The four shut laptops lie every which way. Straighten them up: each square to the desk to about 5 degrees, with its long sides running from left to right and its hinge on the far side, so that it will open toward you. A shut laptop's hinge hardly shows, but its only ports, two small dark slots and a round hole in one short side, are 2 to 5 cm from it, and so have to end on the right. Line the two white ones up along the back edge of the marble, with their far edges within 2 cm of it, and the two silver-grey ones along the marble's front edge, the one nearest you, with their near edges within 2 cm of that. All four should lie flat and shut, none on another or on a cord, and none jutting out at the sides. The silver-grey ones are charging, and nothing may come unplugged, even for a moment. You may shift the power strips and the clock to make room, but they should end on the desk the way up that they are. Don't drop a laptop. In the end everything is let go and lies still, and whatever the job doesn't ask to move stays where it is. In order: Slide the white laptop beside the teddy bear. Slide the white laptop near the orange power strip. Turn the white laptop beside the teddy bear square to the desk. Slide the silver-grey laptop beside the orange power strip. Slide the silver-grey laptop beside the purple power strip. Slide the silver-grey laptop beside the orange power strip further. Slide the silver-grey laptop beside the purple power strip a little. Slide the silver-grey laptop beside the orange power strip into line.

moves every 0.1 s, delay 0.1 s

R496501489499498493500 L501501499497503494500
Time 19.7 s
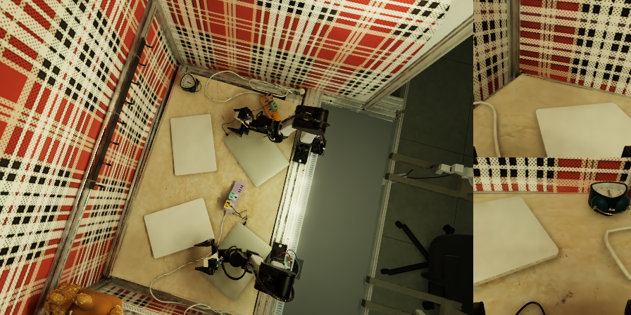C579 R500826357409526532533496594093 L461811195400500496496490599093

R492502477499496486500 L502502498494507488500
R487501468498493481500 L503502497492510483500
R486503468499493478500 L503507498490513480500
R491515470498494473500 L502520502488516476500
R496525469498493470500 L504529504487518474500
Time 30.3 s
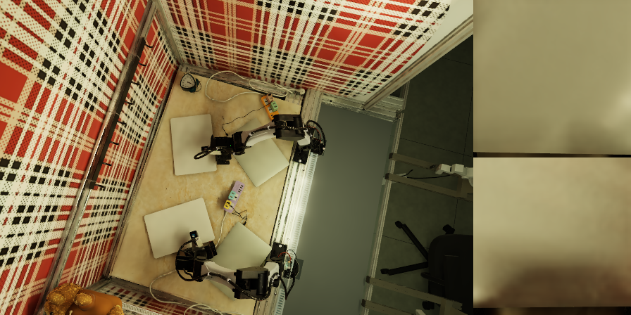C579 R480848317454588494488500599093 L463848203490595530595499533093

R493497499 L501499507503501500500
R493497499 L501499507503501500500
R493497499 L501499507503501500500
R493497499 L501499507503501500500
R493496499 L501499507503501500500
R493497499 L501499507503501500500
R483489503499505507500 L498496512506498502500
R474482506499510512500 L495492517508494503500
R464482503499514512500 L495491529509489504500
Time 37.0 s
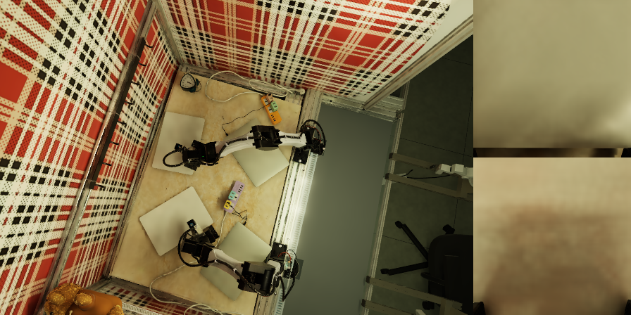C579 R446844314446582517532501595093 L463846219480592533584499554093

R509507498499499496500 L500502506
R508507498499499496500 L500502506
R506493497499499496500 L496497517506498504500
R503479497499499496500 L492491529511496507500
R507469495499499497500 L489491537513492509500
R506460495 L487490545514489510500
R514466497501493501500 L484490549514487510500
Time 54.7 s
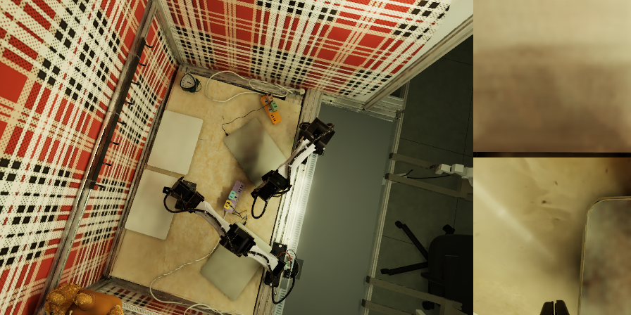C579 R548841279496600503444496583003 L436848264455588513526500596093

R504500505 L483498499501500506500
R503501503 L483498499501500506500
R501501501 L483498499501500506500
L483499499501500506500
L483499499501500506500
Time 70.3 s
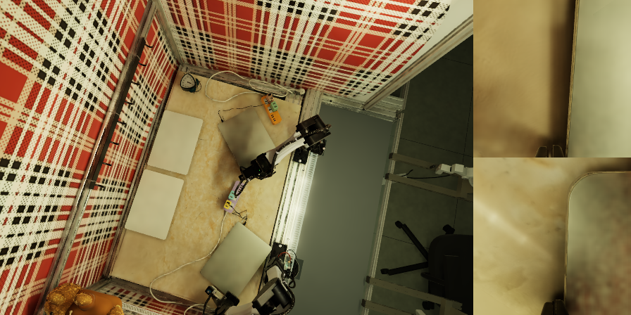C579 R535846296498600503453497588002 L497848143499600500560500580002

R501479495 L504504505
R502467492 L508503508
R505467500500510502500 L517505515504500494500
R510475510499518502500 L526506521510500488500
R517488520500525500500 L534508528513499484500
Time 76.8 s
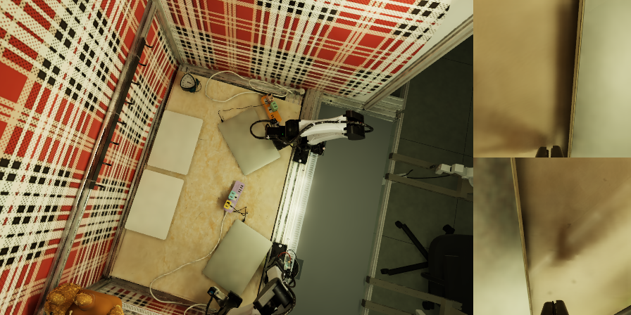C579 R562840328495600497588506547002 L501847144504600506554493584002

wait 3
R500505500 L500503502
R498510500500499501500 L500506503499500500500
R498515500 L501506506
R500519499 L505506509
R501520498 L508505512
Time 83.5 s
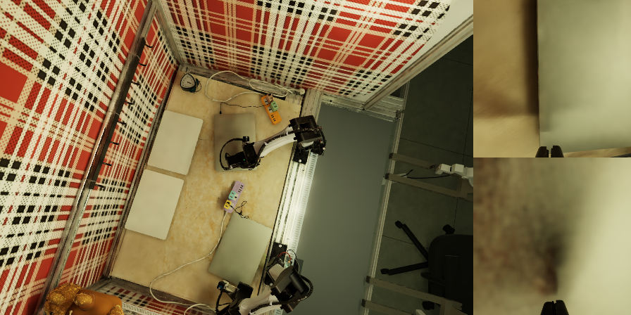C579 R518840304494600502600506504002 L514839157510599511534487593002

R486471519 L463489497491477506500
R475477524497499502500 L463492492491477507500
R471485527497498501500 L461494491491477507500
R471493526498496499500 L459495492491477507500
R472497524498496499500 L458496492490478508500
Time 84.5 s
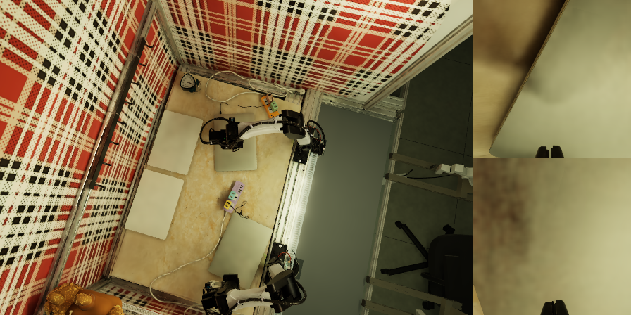C579 R499833326496600503600504501002 L504836167514599509489493599002

R469500523497496501500 L454499493491479510500
R469501525497496501500 L454500494491478510500
R468502525497496501500 L453500495491478510500
R469503524497496502500 L453500495491479511500
R469504525498497501500 L452501496490479511500
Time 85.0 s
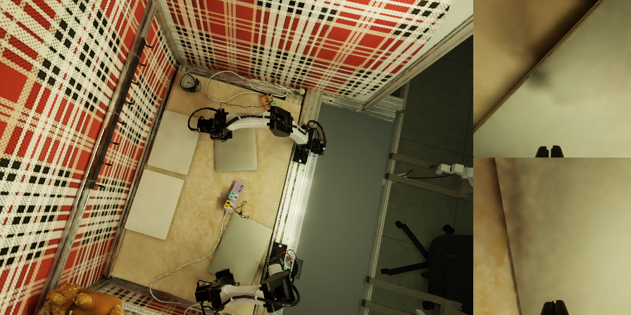C579 R485835339496600504600504502002 L497836172515599507464499593002

R470504525497497501500 L451501496490478511500
R470503525497497501500 L450502496491479511500
R471504526498497501500 L450502496491478512500
R472505526498497500500 L451503497491478512500
R473506524497497500500 L451503497491479512500
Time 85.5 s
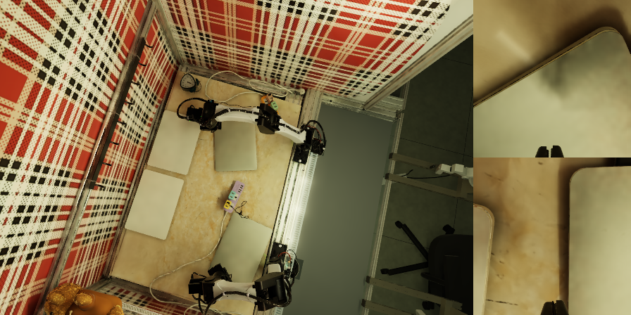C579 R472837350495600504600505502002 L491837176516599506443504582002

R491505515497497498500 L447504499491477512500
R510504506496497496500 L444504501490474512500
R517500498496497495500 L441505503490472512500
R506491497497498500500 L443506504490472512500
R494479498498498506500 L451505498491478512500
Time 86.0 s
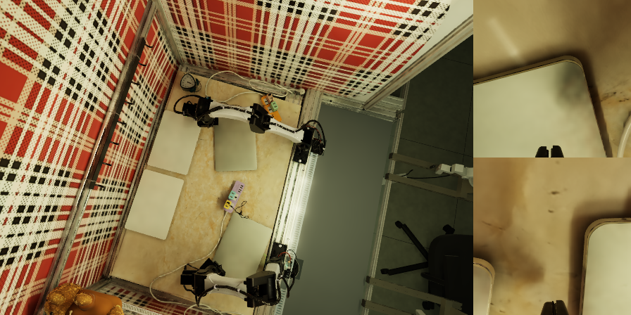C579 R473844355504600503600496503002 L482839182516599504423510563002

R493479498498498507500 L455505497491480512500
R492479499499499508500 L456504495492482512500
R492479499499499508500 L455504496492484512500
R492481499499499507500 L457504495492486512500
R493488500499499505500 L461504494493489511500
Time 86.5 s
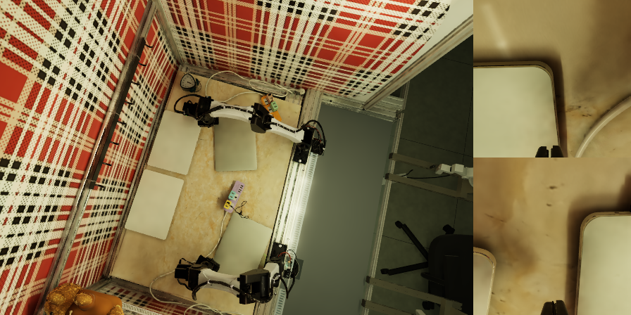C579 R472839354500600502600500505002 L477840185515599503411512545002

R495497500 L468503490493493511500
R497501501 L473503487494496511500
R498502501 L477503486494498511500
R499504501 L479503485494499511500
R500504501 L477502486494499512500
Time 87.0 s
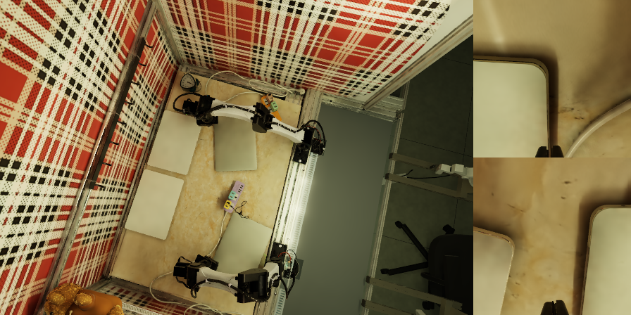C579 R471837354497600501600503505002 L478841186517598503409515540002

R500504501 L472499486494500513500
R501505500 L469497487494500514500
R501505500 L468497487494500514500
R502506500 L468497487494500514500
R503507500 L468497487494500514500
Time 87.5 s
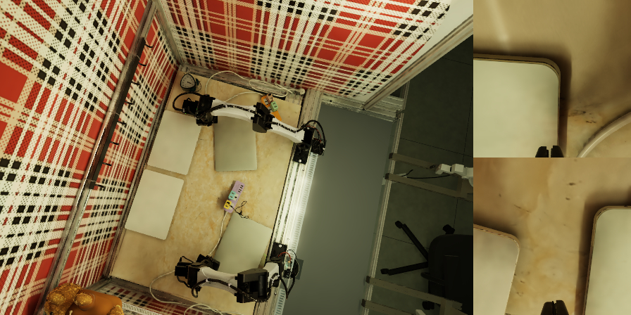C579 R470836354496600502600504505002 L478841185518598502410515540002

R503508500 L470497489495500514500
R503507500 L473497491497500512500
R503507500 L479497494498500510500
R503504500 L485497497499500507500
R502501500 L492498500500501504500
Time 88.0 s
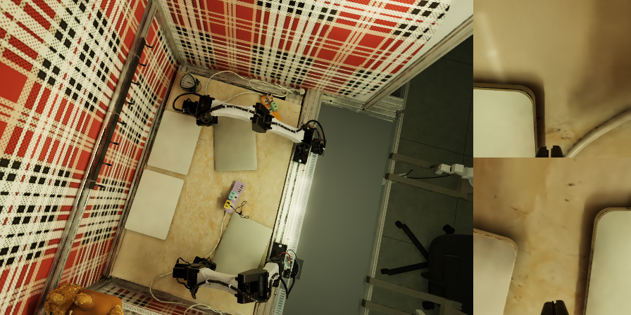C579 R470838354497600501600503505002 L472841183508600498408509539002

R502501500 L497499501
hold
hold
hold
hold
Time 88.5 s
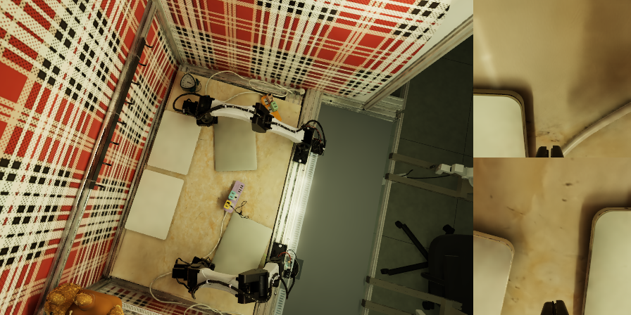C579 R471839354498600501600502505002 L470841182505600497408506539002

hold
hold
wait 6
R501507501 L502505501
R502516502 L502511501
R500517502 L502515501
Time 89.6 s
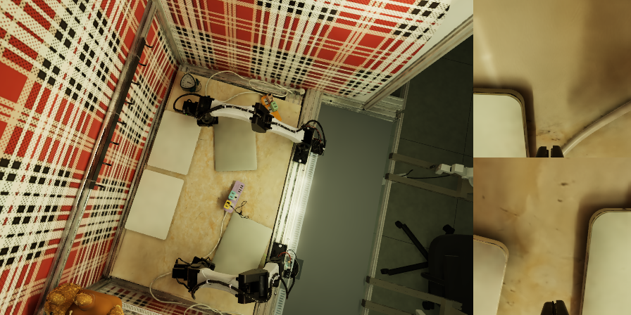C579 R473843354503600500600497505002 L470841183505600498408506540002

R492506503501501505500 L502519500
R485495504502500509500 L502520500
R486493503502500509500 L502521500
R491495503502500508500 L505520499
R493497503502500507500 L508519498
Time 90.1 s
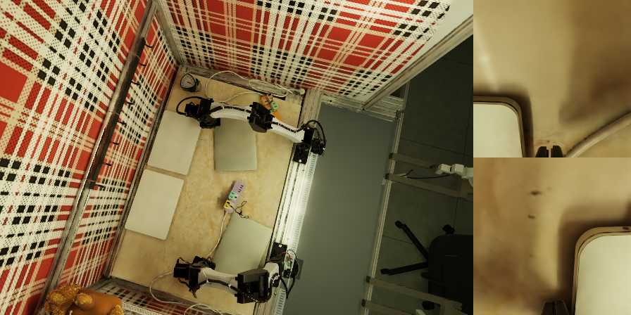C579 R475849354504600500600496504002 L471844183504600498408505540002

R496497503501500506500 L509516496
R499497503501500505500 L510512495
R499497503501500504500 L506509496
R502497503501500503500 L506506496
R505497503 L507505496
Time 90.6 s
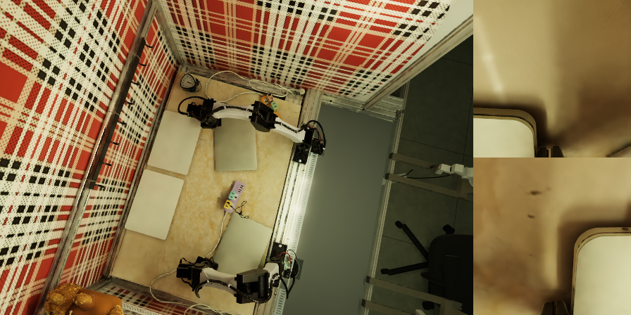C579 R475849354500600501600500504003 L474847182506600498408506540002

R507497504 L509505495
R507497503 L508505496
R506497503 L507505497
R506497503 L507506497
R506497503 L508506497
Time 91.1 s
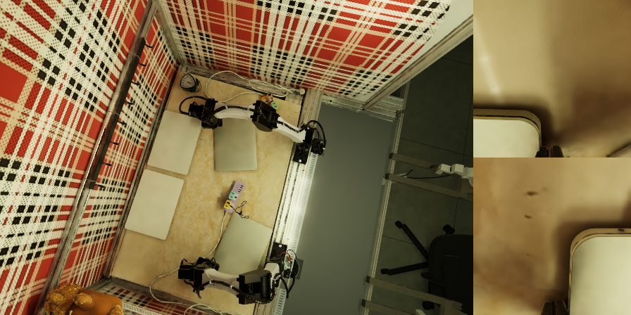C579 R475849354497600501600503504003 L474847181504600499408504540002

R506497503 L508506497
R506497503 L507506497
R506497503 L507505497
R506497503 L508504497500499497500
R506497503 L508504497499499497500
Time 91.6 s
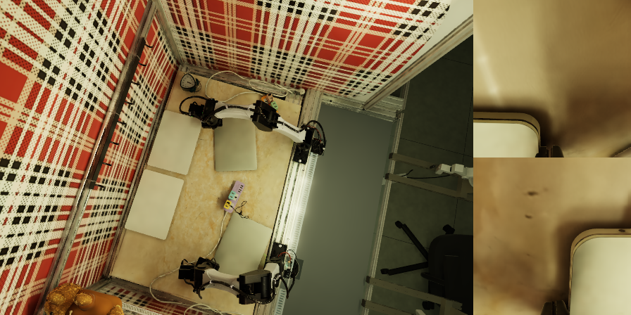C579 R475849354496600501600504505003 L474848181503600499408503540002

R506497502 L508503498499500497500
R506497502 L508502498499500496500
R506497501 L508502498499500496500
R506497501 L508501498499500496500
R505497501 L508501498499500496500
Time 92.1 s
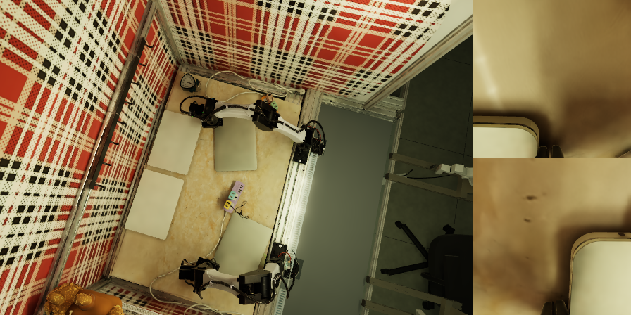C579 R476848355497600501600503505003 L474848181502600499408502540002

R505498500 L508501498499500496500
R504498500 L508501498499500496500
R503498499 L507501498499500496500
R502499499 L507501498499500496500
L507501498499500496500
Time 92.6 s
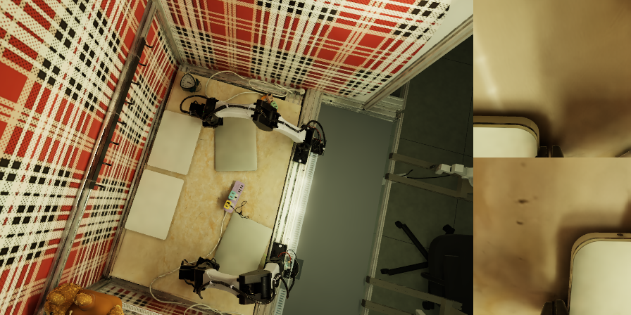C579 R477848355498600502600502504003 L474848181502600499408502540002

L507501498499500496500
L507501498499500496500
L507501498499500496500
R509501495497501494500 L516502497499499492500
R518502491495503489500 L525502495498497487500
R523502493495505487500 L528502493498496487500
R524507494494507487500 L531502491498494487500
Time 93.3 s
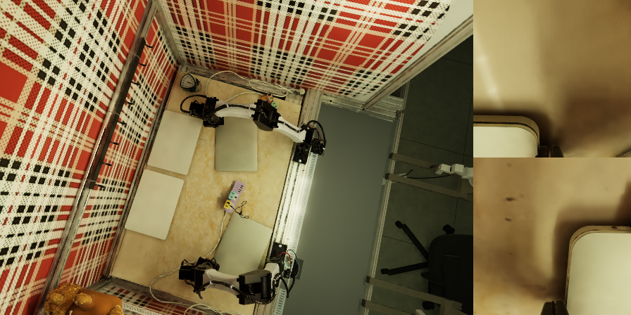C579 R479845355502600501600498503002 L475848181503600499408503539002

R525511495495509489500 L533503490499493489500
R512513498496510496500 L535503489499492489500
R505514498498510502500 L535502489499492490500
R504515498498510504500 L533501491499493491500
R501515499499511506500 L528500495499495491500
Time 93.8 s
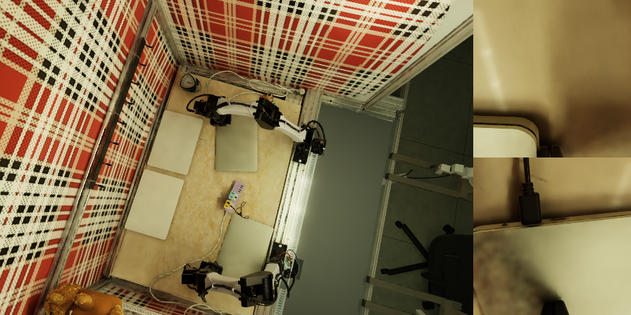C579 R494844355520598497598480495003 L480849177507600500405506532002

R495515500499511508500 L523500498499497492500
R491515500500511510500 L519500500499498493500
R490515500500511510500 L518500501499498493500
R491515500500511510500 L518500501499498493500
R490515500500511511500 L517500501500499493500
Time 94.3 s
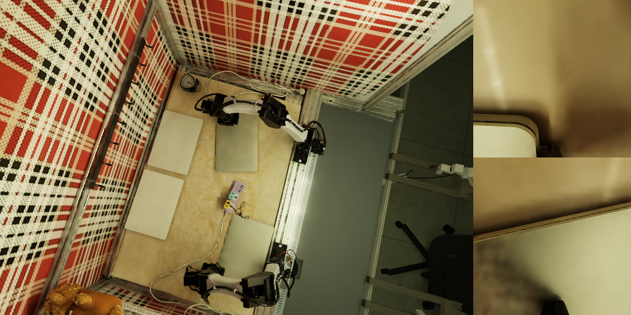C579 R502844355522597495596477486003 L481848176507600499405507530002

R491515499499511511500 L517500501500499493500
R491515499499511511500 L517500501500499493500
R484515498499509511500 L517500501500499493500
R483515497499508511500 L517500501500499493500
R482514497499508511500 L517500501500499493500
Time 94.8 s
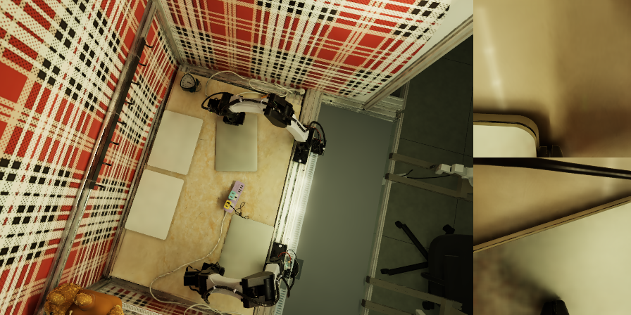C579 R509844356521598494595478476003 L481848176507600499405507529002

R484514497499508510500 L517500501500499493500
R482514497498506510500 L517500501500499493500
R481514497498506510500 L517500501500499493500
R483514496499506510500 L517500501500499493500
R485514496499507509500 L517500501500499493500
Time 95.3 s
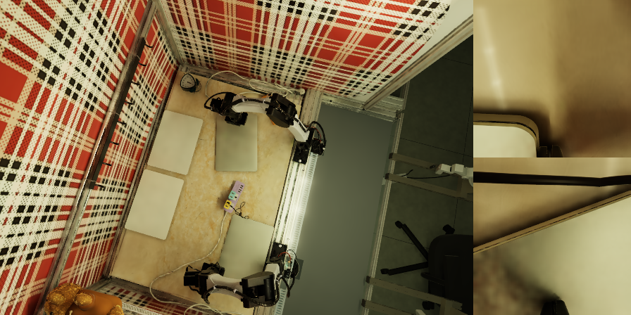C579 R511844356520598494593479471003 L481848176507600499405507529002

R485515496498507509500 L517500501500499493500
R481514497498505509500 L517500501500499493500
R479514497498504510500 L517500501500499493500
R478514497499503509500 L517500501500499493500
R478514497499503509500 L517500501500499493500
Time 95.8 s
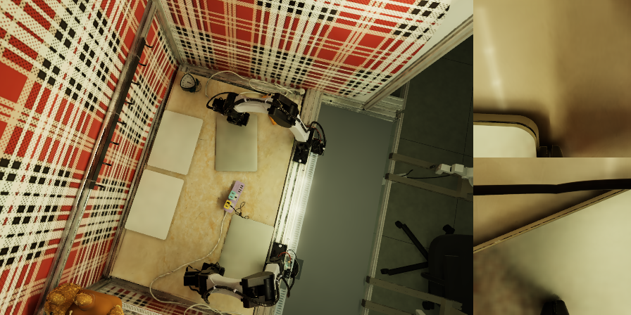C579 R513844355520598493592479468003 L481848176507600499405507529002

R478514498498503509500 L517500501500499493500
R478514498498503509500 L517500501500499493500
R478514498499503509500 L517500501500499493500
R478514498499502509500 L517500501500499493500
R478514498499502509500 L517500501500499493500
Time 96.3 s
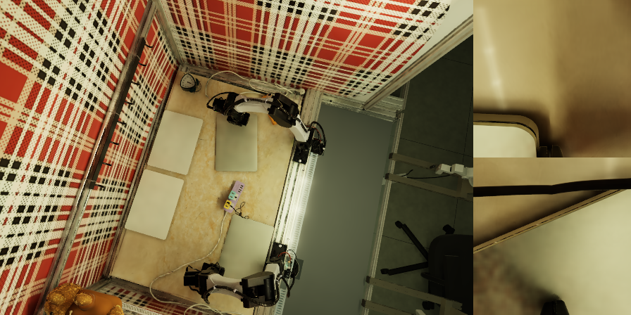C579 R513844355520598493592479467003 L481848176507600499405507529002

R477499498499502509500 L503497503500499497500
R475484498499502509500 L490494504500499501500
R475479499499502509500 L484493505500499502500
R459476500500497512500 L481482506
R447478499500493513500 L478474507500499504500
R446484499500492513500 L477473507500499505500
